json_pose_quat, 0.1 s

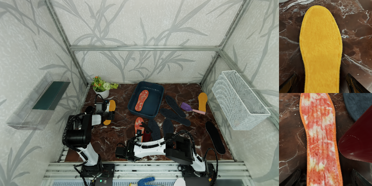R 158 58 17, 60 -14 -79, -21 -98 1, 83. L 393 301 16, 60 -6 -79, -9 -100 0, 80. Camera -115 52 889, 64 0 -77, 0 -100 0
{"right": {"position": [0.158, 0.058, 0.017], "rotation": [0.040, 0.941, -0.099, 0.321], "gripper": 0.083}, "left": {"position": [0.393, 0.301, 0.016], "rotation": [0.016, 0.946, -0.042, 0.320], "gripper": 0.080}}

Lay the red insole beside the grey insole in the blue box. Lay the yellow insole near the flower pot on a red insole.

{"right": {"position": [0.158, 0.057, 0.011], "rotation": [0.040, 0.940, -0.098, 0.323]}, "left": {"position": [0.393, 0.301, 0.009], "rotation": [0.016, 0.948, -0.042, 0.316]}}
